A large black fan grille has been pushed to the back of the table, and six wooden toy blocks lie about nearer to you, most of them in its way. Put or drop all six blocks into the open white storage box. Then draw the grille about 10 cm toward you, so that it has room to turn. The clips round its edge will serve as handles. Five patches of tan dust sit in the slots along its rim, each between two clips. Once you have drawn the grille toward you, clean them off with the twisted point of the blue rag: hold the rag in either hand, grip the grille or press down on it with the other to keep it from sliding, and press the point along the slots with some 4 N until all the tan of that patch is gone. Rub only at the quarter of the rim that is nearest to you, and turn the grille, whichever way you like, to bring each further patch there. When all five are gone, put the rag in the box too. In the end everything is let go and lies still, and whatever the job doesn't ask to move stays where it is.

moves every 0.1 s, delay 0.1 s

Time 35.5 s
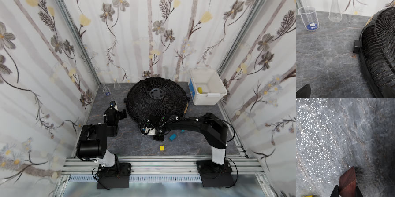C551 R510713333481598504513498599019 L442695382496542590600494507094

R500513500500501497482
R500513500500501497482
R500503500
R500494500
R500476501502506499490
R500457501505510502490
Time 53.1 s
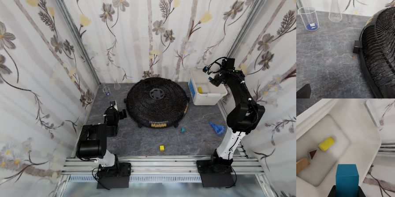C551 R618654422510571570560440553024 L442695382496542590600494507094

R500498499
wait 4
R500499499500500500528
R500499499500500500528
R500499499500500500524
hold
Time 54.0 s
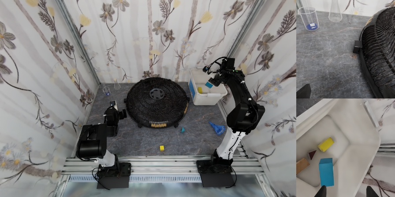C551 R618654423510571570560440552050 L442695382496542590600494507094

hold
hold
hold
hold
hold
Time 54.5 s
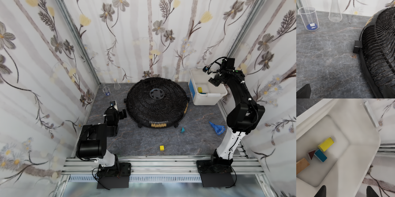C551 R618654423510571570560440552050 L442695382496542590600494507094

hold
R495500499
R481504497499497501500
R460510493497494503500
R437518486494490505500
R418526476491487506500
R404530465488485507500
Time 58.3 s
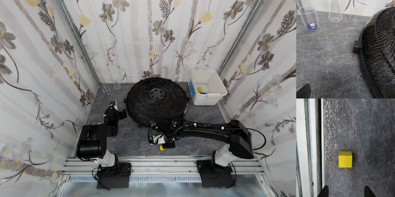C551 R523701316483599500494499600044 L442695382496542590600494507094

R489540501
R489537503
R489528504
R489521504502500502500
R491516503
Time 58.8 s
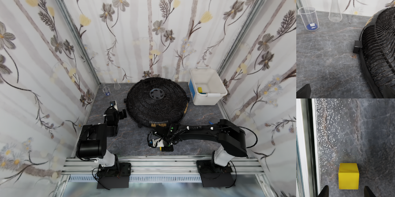C551 R522713315483599500495500600044 L442695382496542590600494507094

R493514503
R496511502501500500460
R498510502501500499460
R499509502501500499476
R499509501500500499476
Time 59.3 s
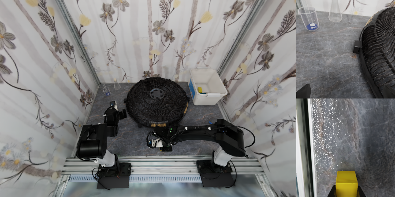C551 R520714316481598501495499600024 L442695382496542590600494507094

R500509501500500499476
R499498501
R499487501501502499490
R499465501501506501490
R498444502502509503490
R496437504503510505490
R497442504503509505490
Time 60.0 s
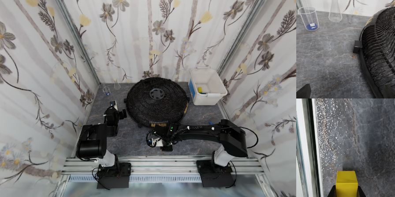C551 R520704316479598502501498600024 L442695382496542590600494507094

R502465502502506501490
R506484501501504498490
R505491501501502498490
R501490503
R499490504
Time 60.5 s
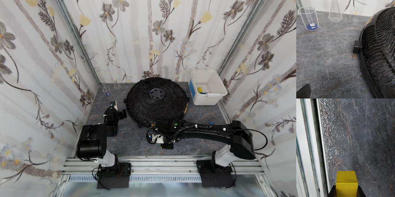C551 R521697315480598502506499600024 L442695382496542590600494507094

R497489504503501502490
R497490504503501502490
R497491503502500502490
R498494501
R499496500
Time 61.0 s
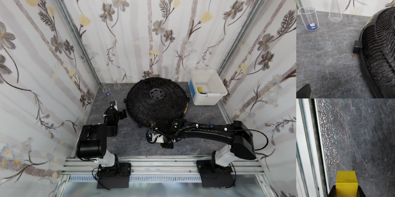C551 R520695316479598505507497600024 L442695382496542590600494507094

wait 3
R498500503500501501490
R497498513501505502490
R495494529501511505490
R494490549502518508490
R495487569504526511490
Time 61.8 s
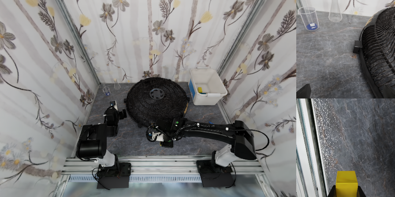C551 R520693322476597508514496599024 L442695382496542590600494507094

R499485583505531512490
R506483595506535513490
R517481606507538514490
R531480614508541515490
R546478617510543516490
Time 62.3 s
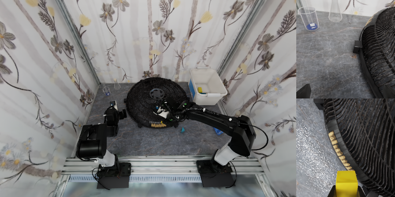C551 R528683359469590530559494581024 L442695382496542590600494507094

R561474618512544516490
R575471615514544516490
R588469608515543515490
R599468597516542514490
R605468583516540513490
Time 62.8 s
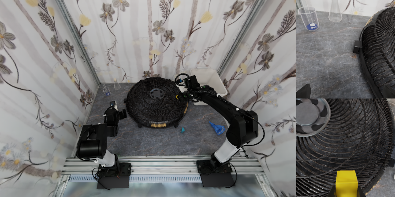C551 R560671397479579558593497537024 L442695382496542590600494507094

R607469569517537512490
R603471556516533510490
R594474544515529508490
R581478535514524506490
R564484526511519505490
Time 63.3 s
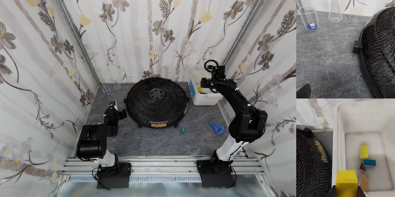C551 R604657416504565576599505490024 L442695382496542590600494507094

R543491520509513503490
R523497516506507502490
R509502514504503501490
R506504513503502501490
R506504512503502501490
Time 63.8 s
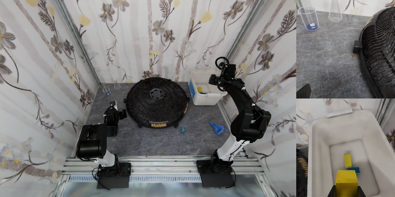C551 R617653419512560579597509478024 L442695382496542590600494507094

R506503512503502501490
R506503512503502500490
R505503510
R503501507
R502498503
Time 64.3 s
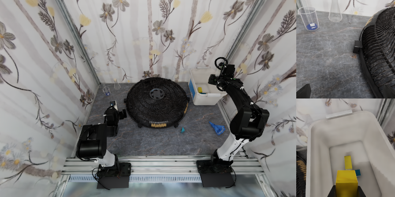C551 R617655421513559580597510477024 L442695382496542590600494507094

R501497501
hold
hold
hold
R500500499500500500523
R500500499500500500523
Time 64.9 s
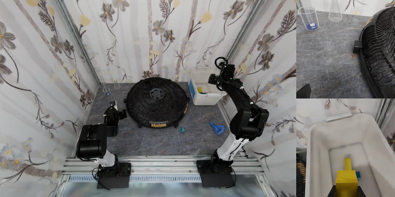C551 R618654422514558581597510477026 L442695382496542590600494507094

R500500499500500500520
hold
hold
hold
hold
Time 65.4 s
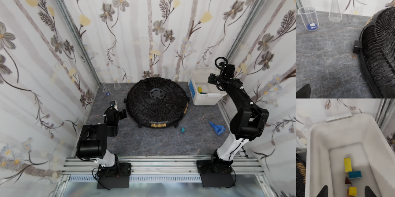C551 R618654422514557581597510477046 L442695382496542590600494507094

hold
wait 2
R499500489499499501513
R498501479498499502513
R496501467495499503507
R496498463494499505500
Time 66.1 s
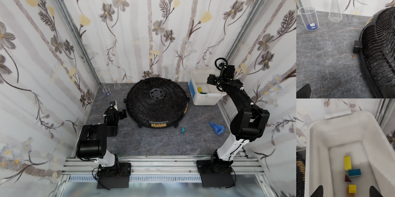C551 R618655418514559580597510476058 L442695382496542590600494507094

R496497464494498505500
R495502468493498506500
R495509471491498505500
R495512478492498505500
R495512480492498504500
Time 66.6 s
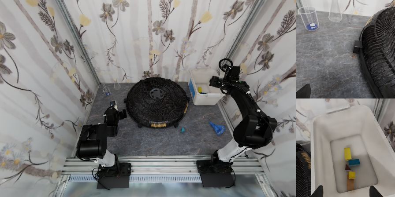C551 R617652409511562578596513476058 L442695382496542590600494507094

R496510481493498504500
R496508481494498504500
R496506481495498504500
R496506481495498504500
R495506482495499503500
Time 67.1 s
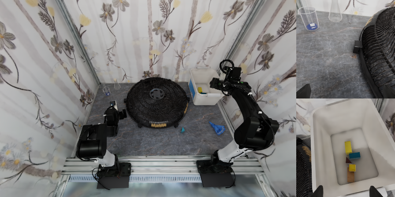C551 R616653405508565576596515477058 L442695382496542590600494507094

R496507485495499503500
R496507488496499502500
R496507490496499502500
R496507491496499502500
R496506491497498502500
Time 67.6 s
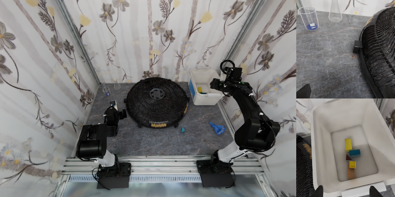C551 R616653404508566575596515476058 L442695382496542590600494507094

R496505491497498502500
R497504493497499502500
R499502495
R500501498
hold
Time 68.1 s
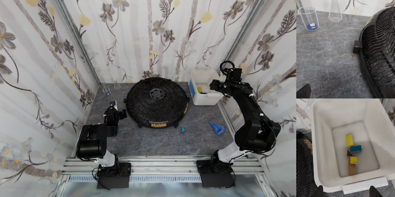C551 R615654402506568573596516477058 L442695382496542590600494507094

hold
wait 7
R494503499500499500500
R478515495496499503500
R456532486489499506500
R432553472482499509500
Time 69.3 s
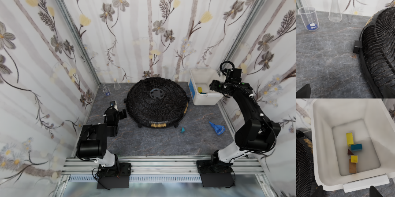C551 R611657401504570571595518477058 L442695382496542590600494507094

R417570455475499509500
R416579436470502507500
R424578421468505503500
R438574411469507497500
R454567406472508492500
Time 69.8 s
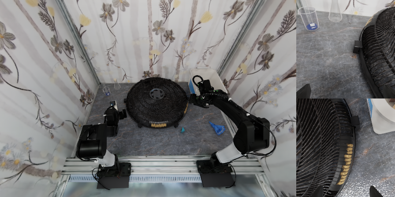C551 R573685378491590542595520477058 L442695382496542590600494507094

R473558408476509488500
R489547418481509485500
R502535435486509485500
R509523456491508487500
R513513475495507490500
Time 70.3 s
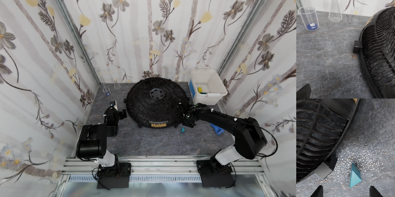C551 R561701349502598519595503470058 L442695382496542590600494507094

R513507487498505493500
R512505491498502494500
R511506491498500494500
R511506491498500494500
R511506491498500493500
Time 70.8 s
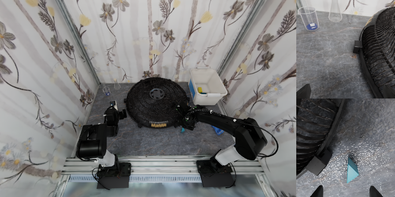C551 R562702347504598518594502466058 L442695382496542590600494507094

R509505492498500494500
R505503495499499496500
R504502497
R502502498
hold
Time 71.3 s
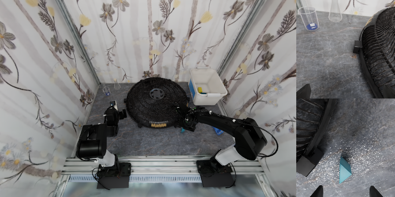C551 R564703345509598517594497466058 L442695382496542590600494507094

hold
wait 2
R499510499500501500500
R499520498500503500500
R499526499
R498528502
